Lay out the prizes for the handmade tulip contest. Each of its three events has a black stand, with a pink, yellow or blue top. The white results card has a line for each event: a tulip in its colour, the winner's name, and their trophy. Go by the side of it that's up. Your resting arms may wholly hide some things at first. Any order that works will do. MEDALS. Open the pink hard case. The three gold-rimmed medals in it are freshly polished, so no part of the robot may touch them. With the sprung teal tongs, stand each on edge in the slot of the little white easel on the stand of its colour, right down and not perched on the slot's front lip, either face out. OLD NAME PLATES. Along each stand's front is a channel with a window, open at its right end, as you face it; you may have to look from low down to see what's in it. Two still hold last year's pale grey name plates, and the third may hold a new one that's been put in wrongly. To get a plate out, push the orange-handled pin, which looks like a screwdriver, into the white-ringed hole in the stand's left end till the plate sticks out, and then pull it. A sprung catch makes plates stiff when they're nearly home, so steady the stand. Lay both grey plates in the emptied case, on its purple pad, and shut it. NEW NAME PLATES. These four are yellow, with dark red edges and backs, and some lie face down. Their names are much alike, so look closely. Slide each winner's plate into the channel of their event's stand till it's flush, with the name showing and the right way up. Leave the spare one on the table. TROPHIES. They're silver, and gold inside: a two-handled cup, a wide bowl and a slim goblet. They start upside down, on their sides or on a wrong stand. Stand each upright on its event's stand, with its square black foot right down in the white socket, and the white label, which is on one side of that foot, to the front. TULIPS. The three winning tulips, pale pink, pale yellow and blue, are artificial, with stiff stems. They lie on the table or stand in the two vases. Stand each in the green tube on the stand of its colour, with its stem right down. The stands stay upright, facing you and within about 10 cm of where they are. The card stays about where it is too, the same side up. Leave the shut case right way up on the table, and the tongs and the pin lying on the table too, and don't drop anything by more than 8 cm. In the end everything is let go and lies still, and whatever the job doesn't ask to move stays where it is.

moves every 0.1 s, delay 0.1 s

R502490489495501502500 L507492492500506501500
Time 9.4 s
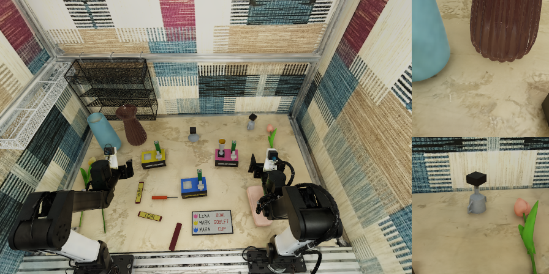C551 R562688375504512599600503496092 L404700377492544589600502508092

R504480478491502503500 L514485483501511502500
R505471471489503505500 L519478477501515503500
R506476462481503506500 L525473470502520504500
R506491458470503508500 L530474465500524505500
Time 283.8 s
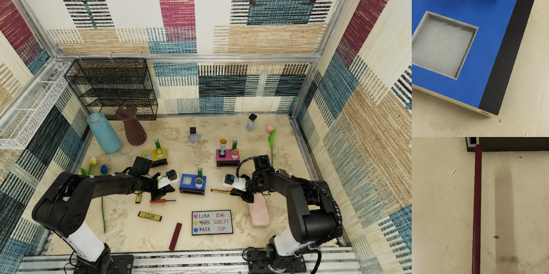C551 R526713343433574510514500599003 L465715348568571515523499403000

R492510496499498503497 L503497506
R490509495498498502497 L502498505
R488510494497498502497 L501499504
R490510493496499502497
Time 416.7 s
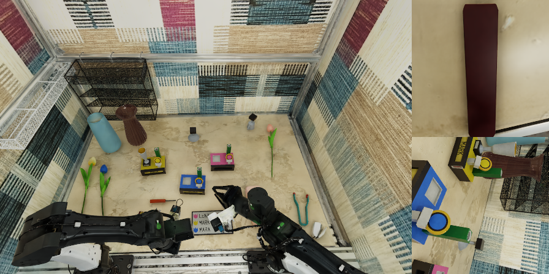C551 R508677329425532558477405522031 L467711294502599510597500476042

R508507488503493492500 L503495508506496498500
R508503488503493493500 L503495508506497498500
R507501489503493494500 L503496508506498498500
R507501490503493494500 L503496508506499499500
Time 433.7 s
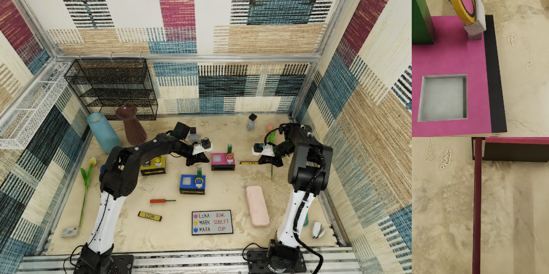C551 R560707376440580501499497600003 L502707380579561493493498400000

R496523495496500500497 L494512487500513497500
R493519496496500500497 L496513490499509497500
R491516496497500500497 L498511494499506496500
R492513495496499500497 L500506497500505496500
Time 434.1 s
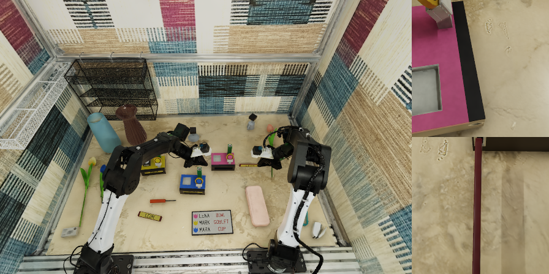C551 R560711376440580501500499600003 L501711377578561485482498402000

R494511495496499500497 L500505498500503496500
R496509495497499500497 L501506499500503496500
R497509495497499500497 L501508499499502496500
R497509495496499500497 L502509499499502496500
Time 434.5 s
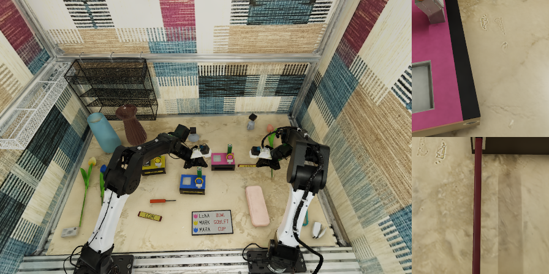C551 R559712376440580501500498600003 L501712376577561483480498402000

R497509494496499500497 L502507500500502496500
R497508494496499500497 L502504500500502495500
R498506495 L502502500500502495500
R499503496 L501502500500502496500
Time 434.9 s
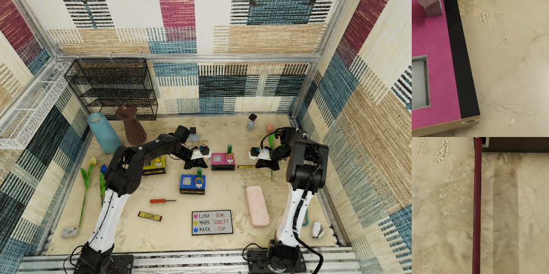C551 R558714376440580499499500600003 L501714376577561483480498402000

R500501497 L501503500500502496500
R500500498 L501503500500502496500
L501502500500502496500
hold
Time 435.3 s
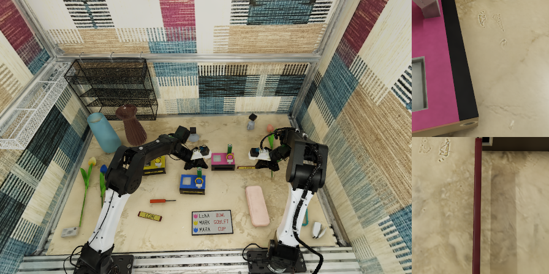C551 R558715375440580499499501600003 L501715376578560482479498402000

hold
hold
hold
hold
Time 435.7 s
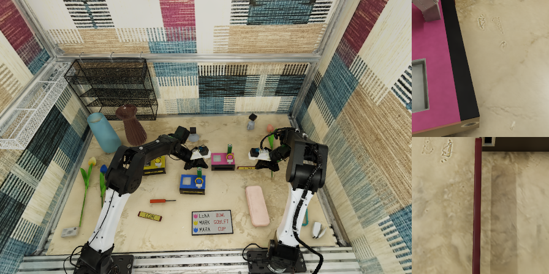C551 R558715375440580498499502600003 L501714376579558481478499402000

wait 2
R498500501 L503500500
R497500501499501500497 L506500501
R496500501 L506500501501500500500
R496501501 L508499503
R496501502 L509498504
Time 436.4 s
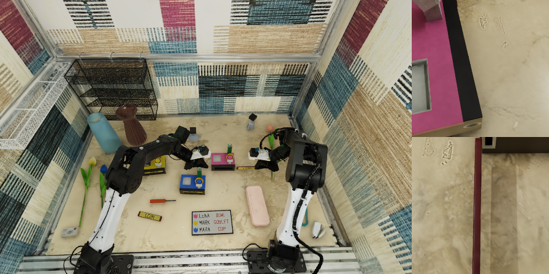C551 R557715375440580497500503600003 L502715376580558481478499402000

R496501503 L509497504
R496502504499501500497 L508498502
R495502505 L506499500
R497501505 L505499499
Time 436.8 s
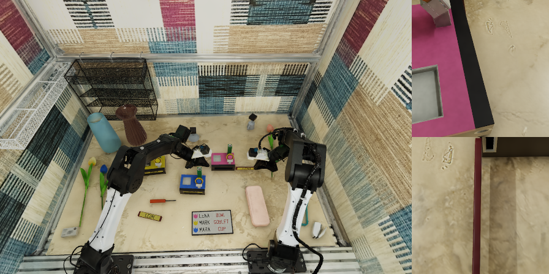C551 R556715374440580496500505600003 L503714378580557482478501402000

R498498506 L504500499
R500497506 L504500499
R500497506 L503500499
R500497507
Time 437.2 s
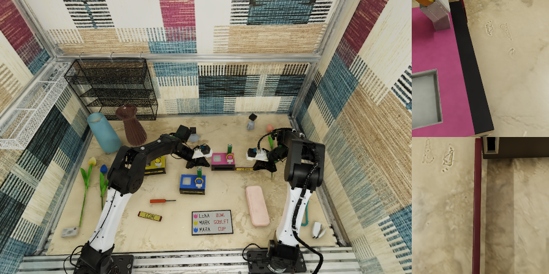C551 R556716374440580495500507600003 L504714377580557482478500402000

R500497506
R500497506
R500498504
R500499504
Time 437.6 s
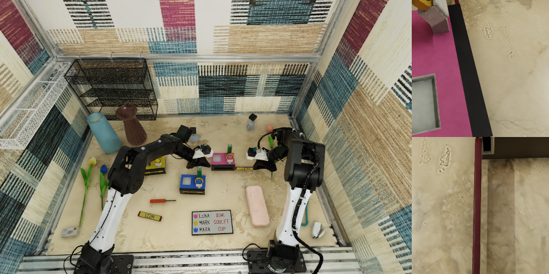C551 R556716375440580496501506600003 L504714377580557482478500402000

R500499503
R500499502
hold
hold
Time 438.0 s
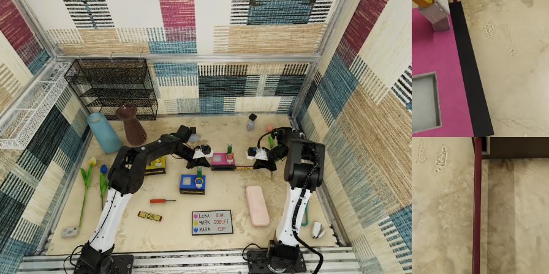C551 R556716375440580496501505600003 L504714377580558482478500402000

hold
hold
R499499501
R499499502502499500497
R499499502
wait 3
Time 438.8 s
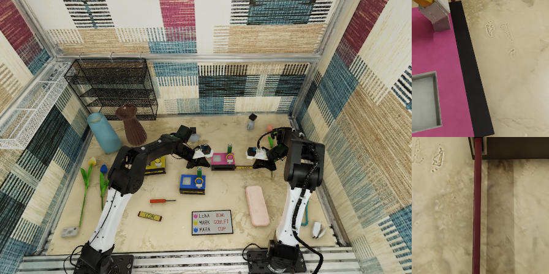C551 R556716376440580497500504600003 L504714377580558482478500402000

hold
R498499499500500500509
R496499499
R494499499
R494499498
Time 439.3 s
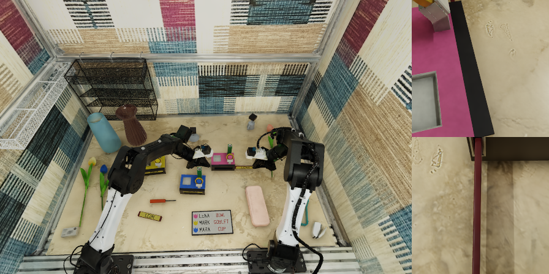C551 R555716376441580497500503600004 L504714377580558482478500402000

R494499498
R493499498
R491499498
R491499497
